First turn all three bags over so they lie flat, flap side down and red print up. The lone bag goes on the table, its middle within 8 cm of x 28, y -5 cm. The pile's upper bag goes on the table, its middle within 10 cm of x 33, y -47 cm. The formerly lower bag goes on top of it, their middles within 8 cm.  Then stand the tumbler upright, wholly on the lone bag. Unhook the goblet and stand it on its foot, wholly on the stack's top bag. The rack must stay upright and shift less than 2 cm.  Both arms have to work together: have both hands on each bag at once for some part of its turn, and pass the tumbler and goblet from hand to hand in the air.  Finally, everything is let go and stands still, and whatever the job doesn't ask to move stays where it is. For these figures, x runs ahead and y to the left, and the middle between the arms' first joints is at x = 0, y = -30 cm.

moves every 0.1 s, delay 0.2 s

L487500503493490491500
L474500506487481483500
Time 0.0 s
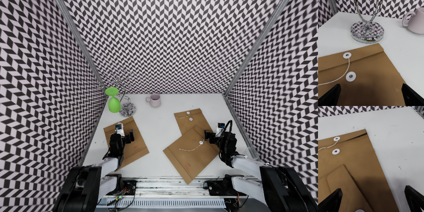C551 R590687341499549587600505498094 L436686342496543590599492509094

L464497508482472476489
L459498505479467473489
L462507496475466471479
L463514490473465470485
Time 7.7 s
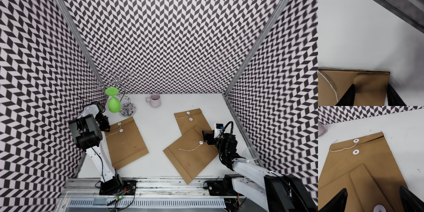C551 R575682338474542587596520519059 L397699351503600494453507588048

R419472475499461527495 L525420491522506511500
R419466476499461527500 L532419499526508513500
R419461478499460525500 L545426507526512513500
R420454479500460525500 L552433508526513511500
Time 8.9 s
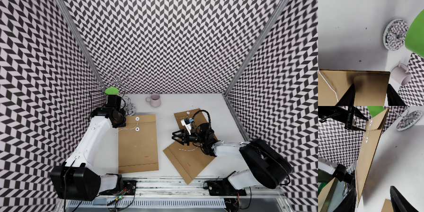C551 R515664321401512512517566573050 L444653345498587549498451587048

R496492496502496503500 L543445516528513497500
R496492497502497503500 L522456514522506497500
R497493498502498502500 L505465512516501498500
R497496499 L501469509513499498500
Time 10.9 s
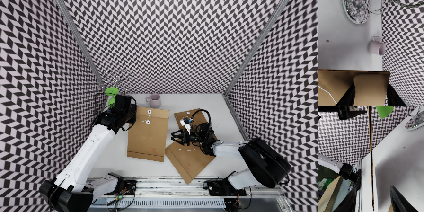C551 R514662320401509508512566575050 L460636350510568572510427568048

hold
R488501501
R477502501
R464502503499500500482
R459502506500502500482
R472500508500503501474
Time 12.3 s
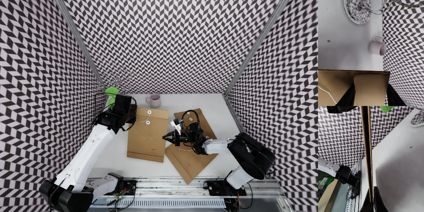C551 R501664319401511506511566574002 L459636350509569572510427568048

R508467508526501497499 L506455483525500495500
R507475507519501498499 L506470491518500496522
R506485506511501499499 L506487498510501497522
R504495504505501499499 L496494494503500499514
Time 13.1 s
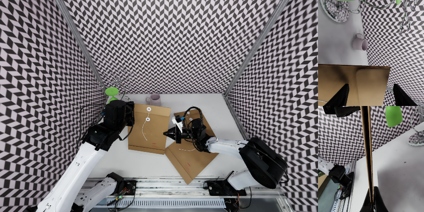C551 R503655323401512510514545588002 L457619340511547587511412546068

R527484500507500498499 L466499495500518538500
R525488496507499496499 L474504495498525540500
R523491494508498494499 L481506493496531539500
R519491493517500490499 L485506491497536538500
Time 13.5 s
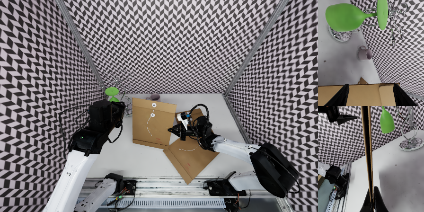C551 R510650326402512516519538591002 L445618339505549587540419543068

R515489494525502486499 L488506491498538536500
R502491494536503484499 L490509491500541535500
R492496496542504482499 L491508491503543534500
R475510495546501481499 L491506491508543532500
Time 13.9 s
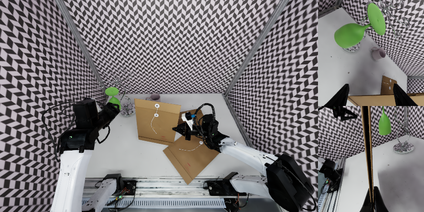C551 R515645325404518523525510596002 L435620337512556582578444527068

R463518495548498481499 L492504491512544531500
R456522498551496481499 L493502492517543530500
R453526502553496483499 L494502493520541529500
R452526503556495484499 L495502493523537527500
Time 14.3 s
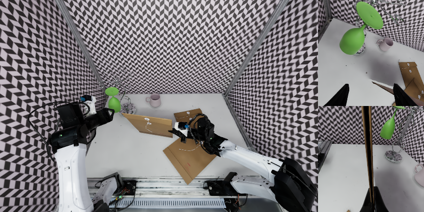C551 R505650321407525526518470594002 L428621335522556580594466498068

R452525503557495486499 L496504493524534525500
R453531503557495485499 L501504495518526517500
R453535502556495485499 L505502498512518510500
R454539502555494484499 L508500500507512504500
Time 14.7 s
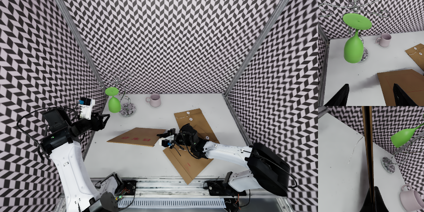C551 R489662319408527529500426567002 L423622333532547582594493467068

R455542500554494484499 L506502499504507501500
R471540501541496489499 L504503499502505499500
R486537502527498494499 L503504499501503498500
R498533502515499496514 L502504499500502497500
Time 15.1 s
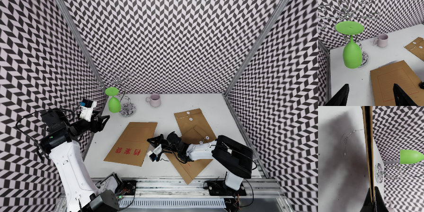C551 R474678319410527534481405523002 L425621333537545582591500459068

R502533501508500496505 L501504500
R504530498502500493507
R506523497499500490500
R509518495497499488514
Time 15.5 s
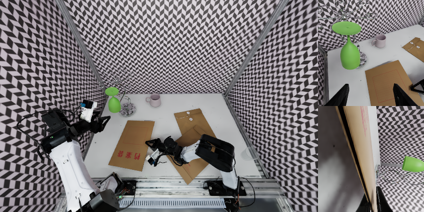C551 R474688320411527536475404511006 L426622333540543581590499457068

R512520493495499486509
R516515491495499487507
R520509490495500488500
R525508488495500489500
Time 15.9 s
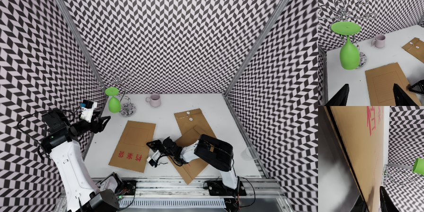C551 R477693319415539535464408514021 L426622333540543581590498457068

R528510487495500488500
R522511490496499491500
R515509492496499493500
R509508494497499495500
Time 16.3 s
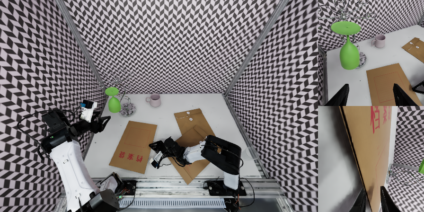C551 R482694316418546534457411517022 L426622333540543581590498457068

R508506495498499496500
R507503495
R506502496
R505501496
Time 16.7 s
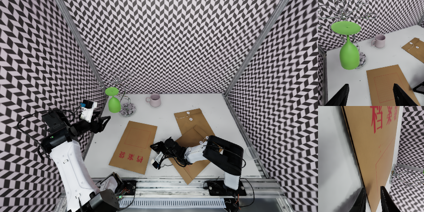C551 R483695315419548533455413517022 L426622333540543581590498457068

R503502497
R502502498
R501502499
hold
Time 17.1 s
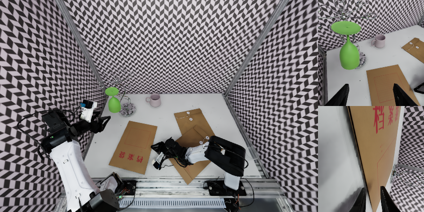C551 R484695315420550533453413518022 L426622333540543581590498457068

hold
hold
R512488495495503503500
R525476490491506506500
R537466495483512506500
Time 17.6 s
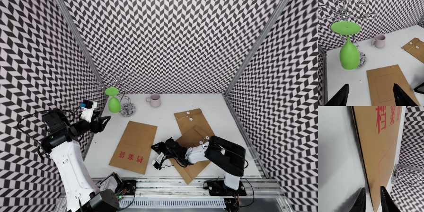C551 R485696314420550533453414518022 L426622333540543581590498457068

R540461504478516506500
R546469516472522503510
R554485520465526498510
R560504518461529493536
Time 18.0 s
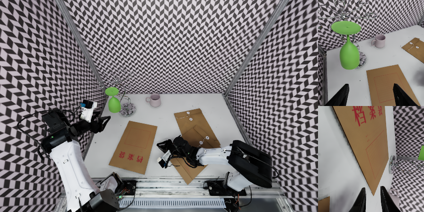C551 R497679316420547538466413535026 L426622333540544581590498457068

R560511517459530491531
R558513514460532490523
R558514513461533491507
R558517510462534490500
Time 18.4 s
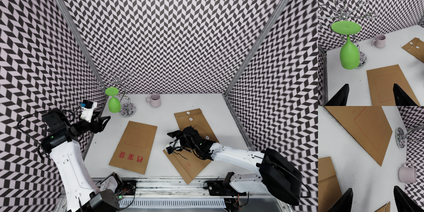C551 R516677325436564543479432570064 L426622333539544581590498457068

R560518509463535490500
R560518507465535490500
R560520507466536489500
R560525505466537488500
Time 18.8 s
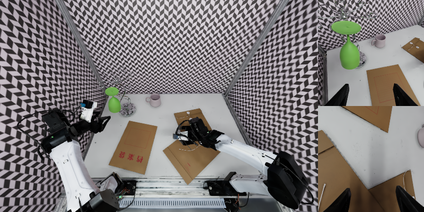C551 R534678331454580539504458591068 L426622333539544581590498457068

R561526504466538488500
R561523503468538488500
R560521503469537488500
R557519501471535488500
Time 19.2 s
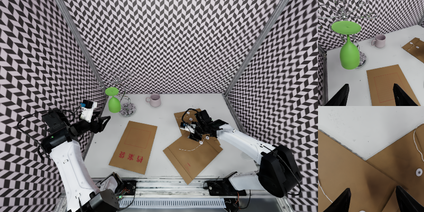C551 R554683337476594524541487590068 L426622333539544581590498457068

R555518500472534489500
R553518498474533489500
R551516498474532490500
R535513494481522492500
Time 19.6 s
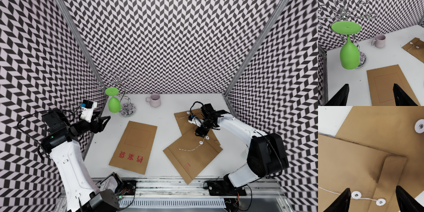C551 R569686340488599510566500575068 L426622333539544581590498457068

R519509491486513494500
R507506487490506495500
R502504490492502496500
R501504494494501497500
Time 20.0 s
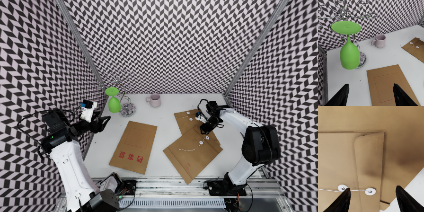C551 R578688341494600500580505560068 L426622333539544581590498457068

R501504496495500497500
R500505496496500498500
R500504496497500498500
R500502497
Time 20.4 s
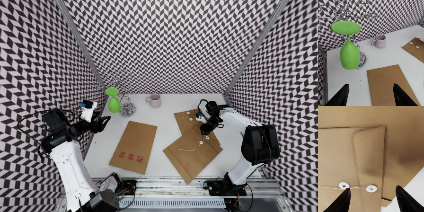C551 R578689340496600497580506559068 L426622333539544581590498457068

hold
hold
hold
hold
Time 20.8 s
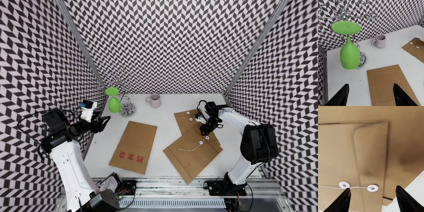C551 R578689339497600496580505559068 L426622333539544581590498457068

R499510498500501501500
R498519496499502501500
R498523495
R498523496
R498517500
R498512502
R498510501
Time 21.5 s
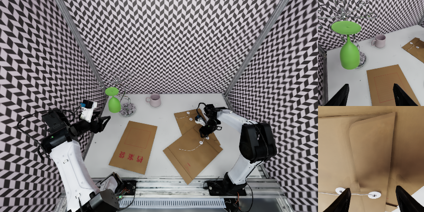C551 R579695337497600493581506558068 L426622333539544581590498457068

R498510500
R498511499
R498511498
R498509498
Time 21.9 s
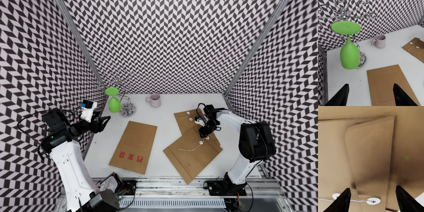C551 R578697338497600495581506558068 L426622333539544581590498457068

R498507498
R498505498
R498505498
R499505497
